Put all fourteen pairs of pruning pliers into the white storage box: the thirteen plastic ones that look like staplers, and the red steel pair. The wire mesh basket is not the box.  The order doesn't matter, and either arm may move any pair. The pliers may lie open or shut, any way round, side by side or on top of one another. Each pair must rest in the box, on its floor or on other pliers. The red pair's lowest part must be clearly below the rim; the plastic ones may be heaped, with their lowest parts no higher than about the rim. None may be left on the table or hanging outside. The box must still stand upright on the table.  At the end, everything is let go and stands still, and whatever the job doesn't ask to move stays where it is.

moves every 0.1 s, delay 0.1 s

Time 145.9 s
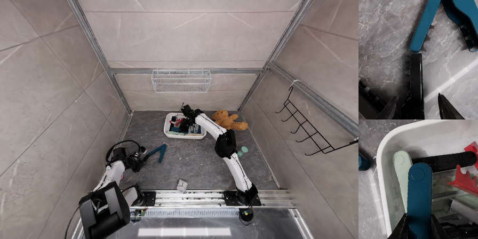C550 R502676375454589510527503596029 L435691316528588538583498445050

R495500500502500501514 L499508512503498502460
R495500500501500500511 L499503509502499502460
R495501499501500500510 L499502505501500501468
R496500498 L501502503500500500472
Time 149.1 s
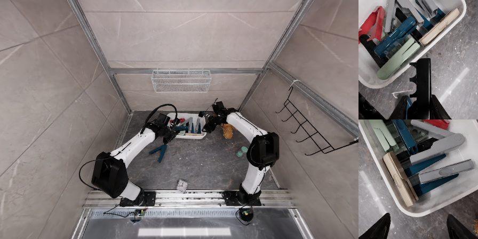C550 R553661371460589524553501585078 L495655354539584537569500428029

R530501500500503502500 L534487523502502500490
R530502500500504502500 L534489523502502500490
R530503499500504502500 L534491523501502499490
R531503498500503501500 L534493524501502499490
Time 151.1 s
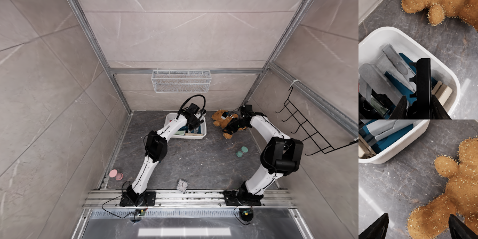C550 R591662370466588534569499572079 L538663380546582534560500420029

R506504495497499502500 L507500505
R506504495497499502500 L507501504
R504504495497500502500 L505501502
R503503496498499503500 L502500500
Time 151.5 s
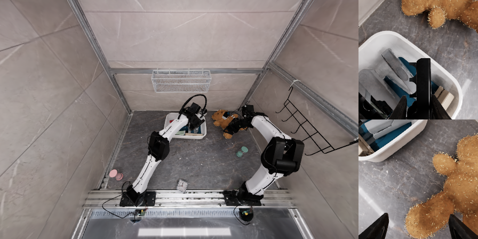C550 R592662370466588534569499572079 L540664382546582534559500419029

R502503496498499503500
R501503496498499503500 L500497501
R501504496497499502500 L501497502
R500504496497499502500 L501497502
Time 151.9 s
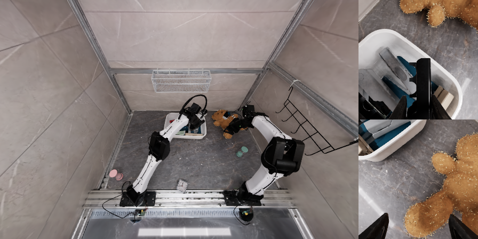C550 R592662370466588534569499572079 L540664381546582534559500419029

R500503497498499502500 L501497501
R500503498
R500503499
R500503500
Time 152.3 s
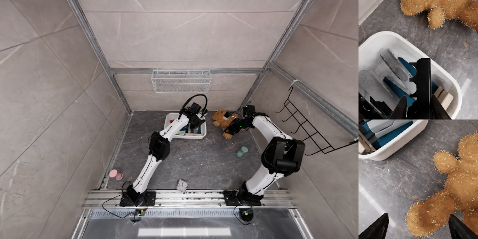C550 R593662369464587533569501573079 L540663382546582534559500419029

R500503500
R500503500
R500503501
R500503501
R500503501
R500502501
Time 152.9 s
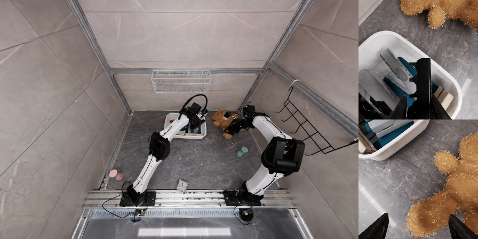C550 R592663369464588532569502573079 L540663382546582534559501420029

hold
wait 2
L500508503
L501517506500501499490
L503524508
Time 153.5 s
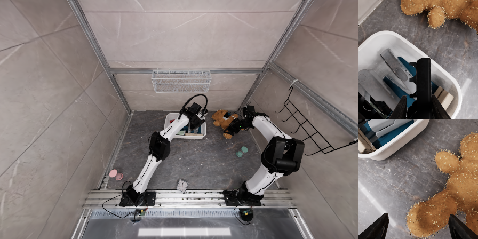C550 R592663369464588532569502573079 L540663382546582535559501420029

L505530508
L505527507
L504520506
L503510505501501498514
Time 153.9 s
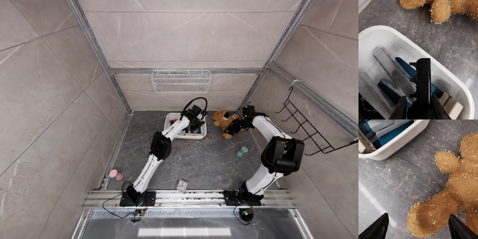C550 R592663369464588532569502573079 L541672383545583534559500419029

L502504504501501498511
L501503502501501498510
L500503501
L500504500
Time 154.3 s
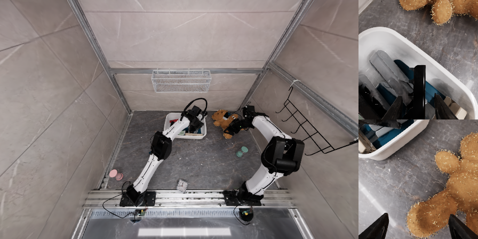C550 R592663369464588532569502573079 L542673384546582535559501419039

hold
L496488498
L493476496
L487463491
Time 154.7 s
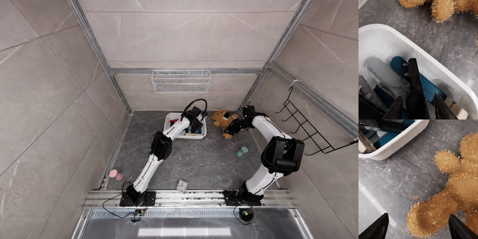C550 R592663369464588532569502573079 L542674383546582533559500419039

L482452485
L473449479502498499500
L467452475502496498500
L463464474503493498500
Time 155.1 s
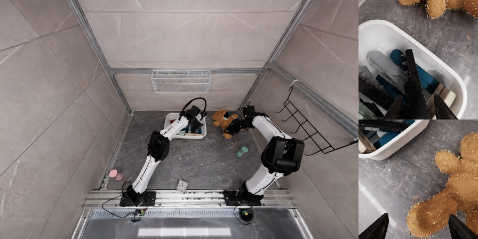C550 R592663369464588532569502573079 L536666376545584531558499419039

L464473478504491497500
L465481481505489497505
L465484484506488497505
L465484485506487497505
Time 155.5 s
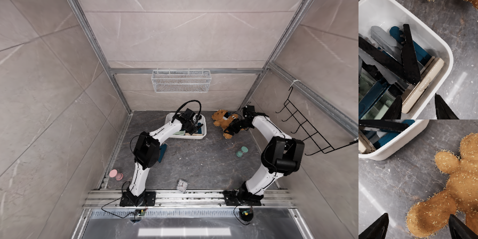C550 R592663369464588532569502573079 L524666364542585533564498423044

L466483485507486496500
L466484485507485496500
L465486484507485496500
L465488485506485497500
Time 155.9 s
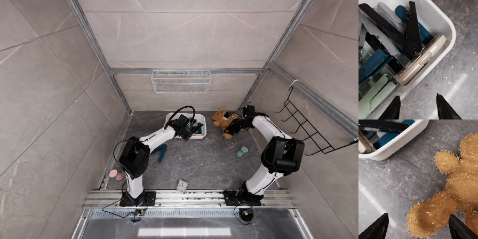C550 R592663369464588532569502573079 L514667355539584538571499430046

L464489485506485497500
L464490484506485498506
L463492483505484498506
L464492482505484498500
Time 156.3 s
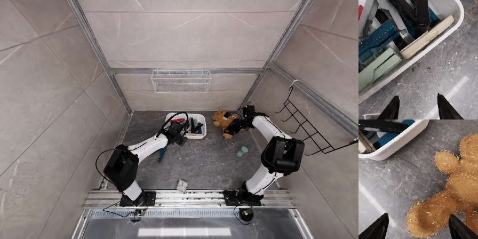C550 R592663369464588532569502573079 L504668347535583543578499437051

L463494482505484498500
L462496481505484498500
L462497481504484499500
L462498481504484499500
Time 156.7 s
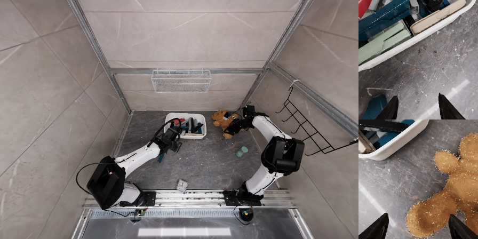C550 R593663369464588532569502573079 L493670337530583548585500447051

L463499481504484499500
L462502480504485499500
L461504480503485499500
L461505480503485500500
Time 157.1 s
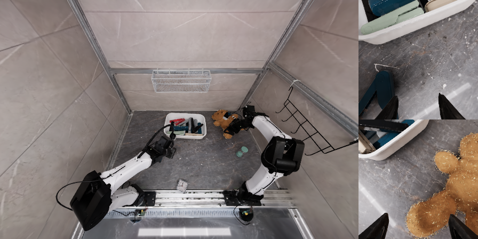C550 R593663369464588532569502573079 L483672329525582552590500457051

L462506479503485500500
L464508479502486501500
L466510481501487501500
L469510484500489502500
